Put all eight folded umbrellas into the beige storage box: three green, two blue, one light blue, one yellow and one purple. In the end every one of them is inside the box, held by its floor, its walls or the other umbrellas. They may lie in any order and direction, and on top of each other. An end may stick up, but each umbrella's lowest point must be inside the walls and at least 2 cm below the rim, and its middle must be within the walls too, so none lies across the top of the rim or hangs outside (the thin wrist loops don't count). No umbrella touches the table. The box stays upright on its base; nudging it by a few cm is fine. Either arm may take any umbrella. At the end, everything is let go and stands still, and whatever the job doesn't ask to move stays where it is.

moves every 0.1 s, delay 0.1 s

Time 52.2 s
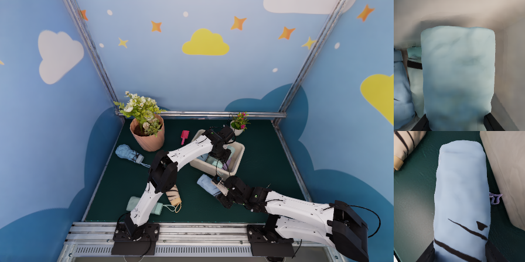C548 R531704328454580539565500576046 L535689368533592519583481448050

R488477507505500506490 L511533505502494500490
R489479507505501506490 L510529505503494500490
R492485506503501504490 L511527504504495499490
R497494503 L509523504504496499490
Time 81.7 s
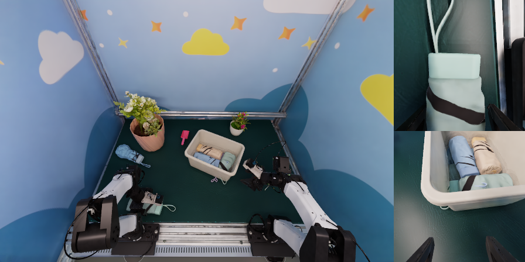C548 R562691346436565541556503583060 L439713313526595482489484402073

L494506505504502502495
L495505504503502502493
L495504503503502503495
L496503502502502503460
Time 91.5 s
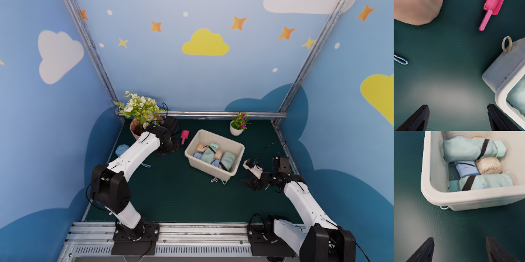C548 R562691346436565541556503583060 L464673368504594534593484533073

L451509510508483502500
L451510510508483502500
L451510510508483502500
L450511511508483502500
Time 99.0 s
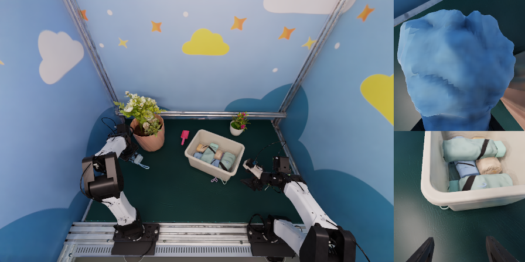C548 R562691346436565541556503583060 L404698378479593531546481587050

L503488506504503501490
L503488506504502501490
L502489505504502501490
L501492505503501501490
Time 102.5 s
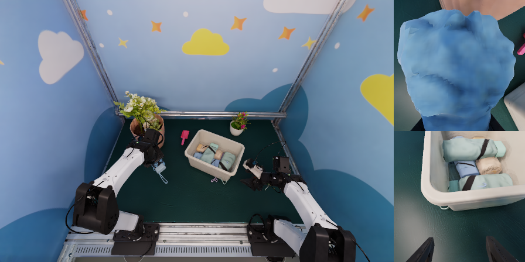C548 R562691346436565541556503583060 L448683362498591541580477555050

L535484493500510500490
L534481498502509500490
L533484502501509501490
L533487503500510502490
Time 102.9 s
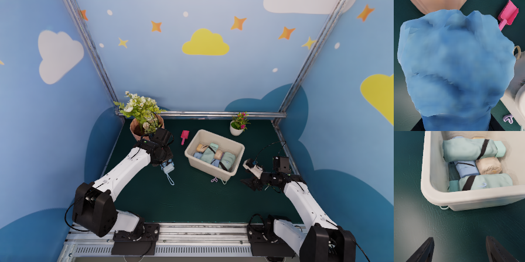C548 R562691346436565541556503583060 L462676361506589545587473541050

L532489506500510503490
L532489506500510503490
L532488507501511503490
L533489509501512504490
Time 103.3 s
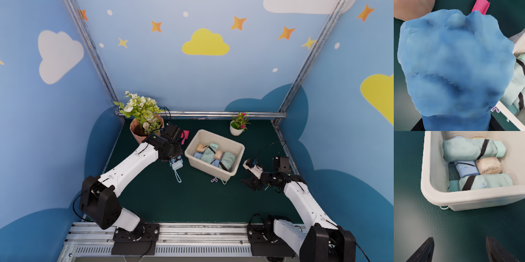C548 R562691346436565541556503583060 L474670364512588546591472530050

L534492509502513504490
L535494510502513504490
L536497510501513504490
L537498511502513504490
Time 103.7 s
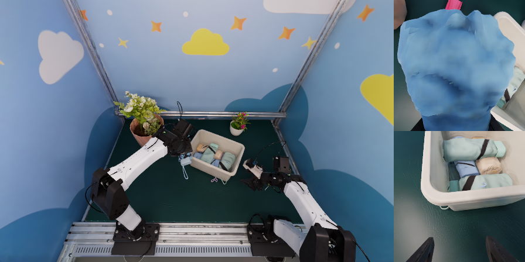C548 R562691346436565541556503583060 L487666368518586547595472516050

L538500512502514504490
L538502511502514504490
L539502511502514503490
L540503511502515503490
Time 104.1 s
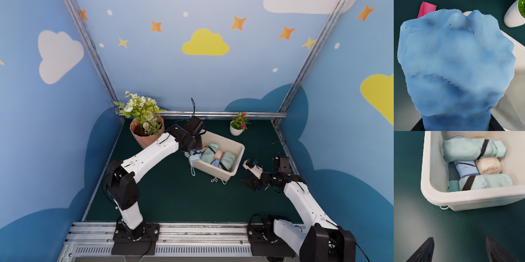C548 R562691346436565541556503583060 L500664372523585548596473501050

L542505509501515502490
L543507509501516502490
L543511507501516502490
L543514505501516503490
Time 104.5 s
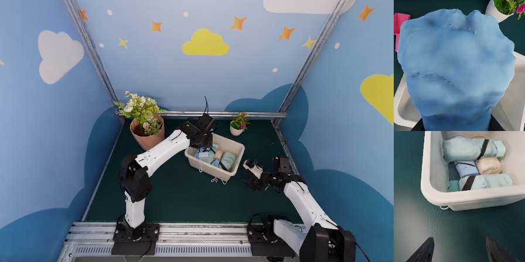C548 R562691346436565541556503583060 L514665376529584547596475486050

L543518503501516503490
L543521502501517502490
L539528498500516503490
L536531497500515502490
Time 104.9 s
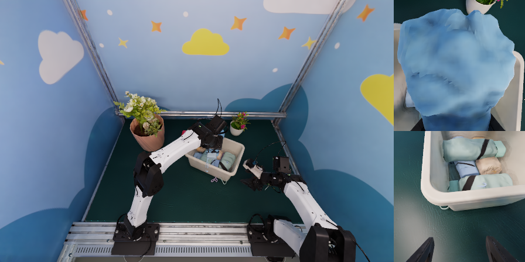C548 R562691346436565541556503583060 L525669376533584543594478473050

L530536495499513502490
L524539492498511502490
L516541493496508502490
L509546492494506503490
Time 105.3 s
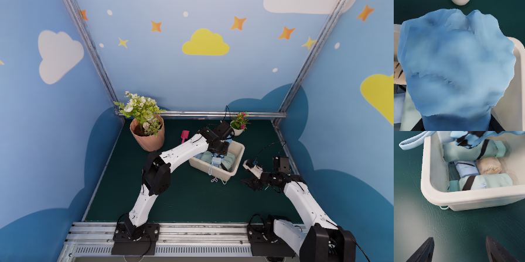C548 R562691346436565541556503583060 L533679374535586538590480461050

L504547495492504503490
L501547496491503503490
L499544498491502503490
L497541498491502503490
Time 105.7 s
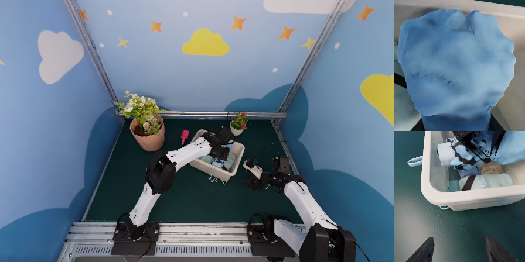C548 R562691346436565541556503583060 L534689372533589532590481460050

L495536499492501503490
L493533501493500503490
L493528501494500502490
L493526499495500501490
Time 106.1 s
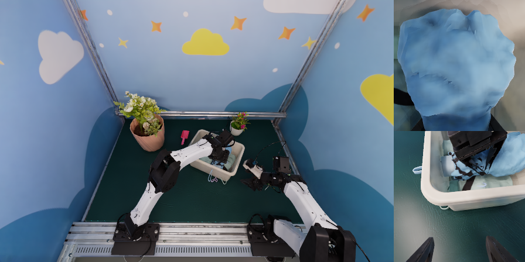C548 R562691346436565541556503583060 L534696372531591527590481460050

L493523498496500501490
L494521497496500501490
L493516497496500502516
L493513497496500502516
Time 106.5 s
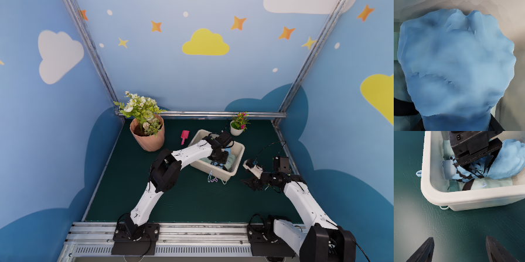C548 R562691346436565541556503583060 L534699372532591527590481460050

L494512497496500502514
L493511497496500502500
L494503498496500502500
L495496498497500502500
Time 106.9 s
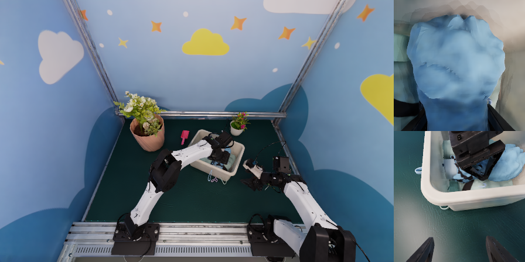C548 R562691346436565541556503583060 L535698373532591527590480460064

L493486499498500503500
L490482498499500504500
L483474496499499506500
L477467493500498508500
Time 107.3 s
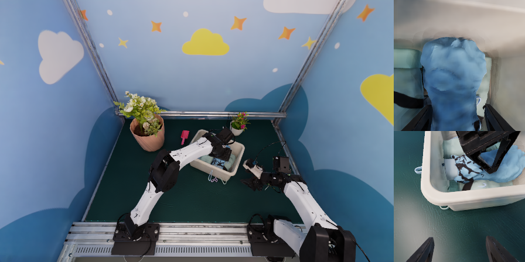C548 R562691346436565541556503583060 L536691374534589530589480460064

L470459490500497510500
L465452487500496512500
L461450483500496513500
L458454481500495514500
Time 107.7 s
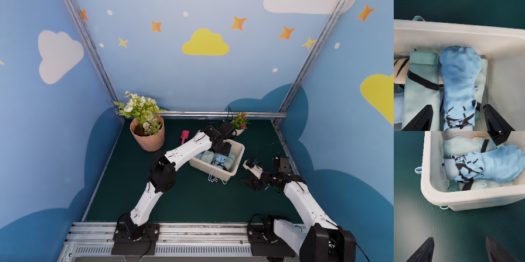C548 R562691346436565541556503583060 L532674375529589536591486462064

L460469480498495514500
L465481481497496513500
L473495484495497511500
L479503487495497509500
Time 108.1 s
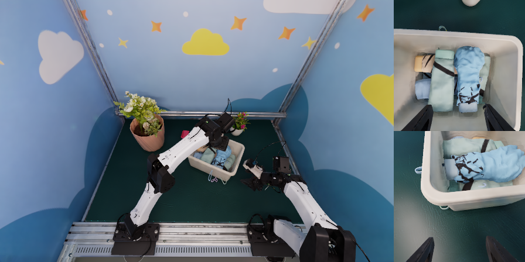C548 R562691346436565541556503583060 L525663372521590539593493464064

L485506490495498506500
L488509492496498505500
L490508493496498504500
L490508493496498504500
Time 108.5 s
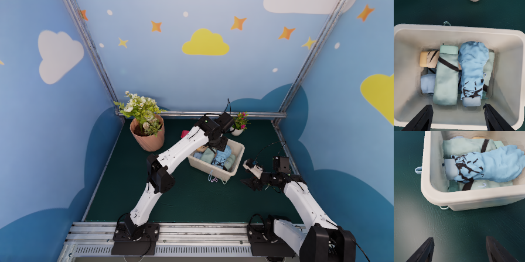C548 R562691346436565541556503583060 L523664371518591538593496464064

L492504494497498503500
L494502496498499502500
L496501497
L498500499
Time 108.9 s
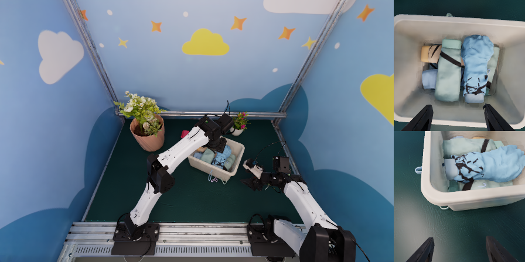C548 R562691346436565541556503583060 L521665370516592535594497466064

hold
hold
hold
hold
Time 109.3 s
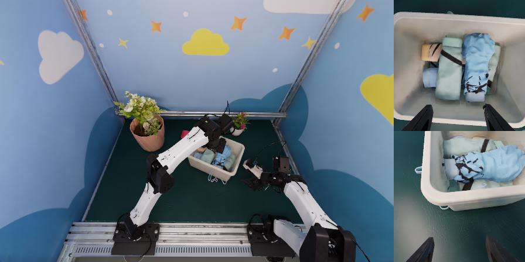C548 R562691346436565541556503583060 L521665369515592535594497466064

hold
hold
hold
hold
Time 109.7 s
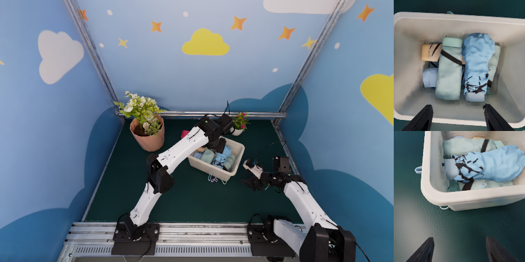C548 R562691346436565541556503583060 L521665369515592535594497466064

hold
hold
hold
hold
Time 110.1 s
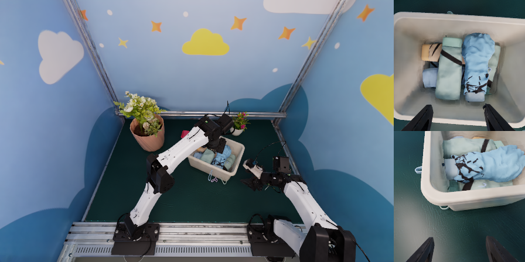C548 R562691346436565541556503583060 L521665369515592535594497466064

hold
hold
hold
hold
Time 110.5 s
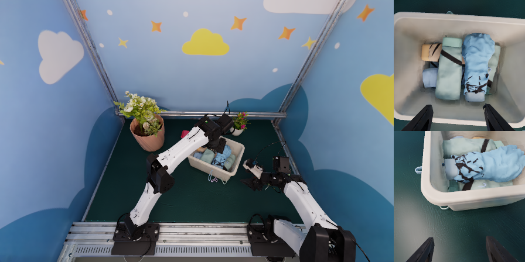C548 R562691346436565541556503583060 L521665369515592535594497466064

done
